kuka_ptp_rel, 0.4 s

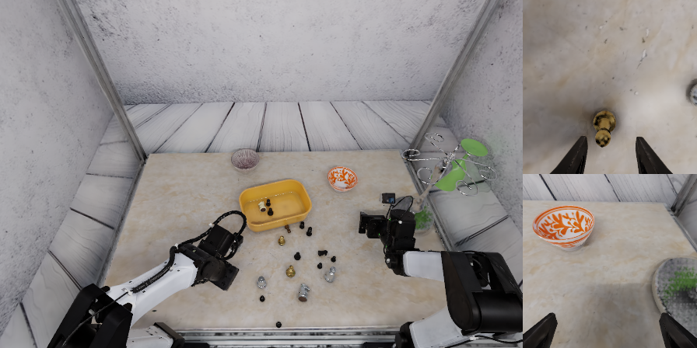R joints -1 89 25 34 3 -1, 392 -319 81, 88 -7 -48, -5 -100 5, 96. L joints -32 74 35 -34 1 0, 212 173 41, 25 -16 -96, -52 -85 1, 44. Camera -122 55 887, 66 1 -76, 0 -100 -1

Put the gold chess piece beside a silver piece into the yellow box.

L: PTP_REL {A1 0.07, A2 0.23, A3 -0.17, A4 0.21, A5 0.03, A6 0.13}
L: GRIP(44.4)
